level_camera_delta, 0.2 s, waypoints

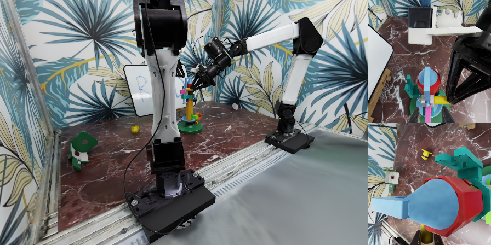R 41 125 754, -75 65 -7, 54 67 50, 11. L -14 67 749, 61 49 62, 71 0 -70, 20. Camera 349, 0 36 93, 100 0 0

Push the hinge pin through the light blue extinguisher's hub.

R502502498498498499497 L500502501499500500499
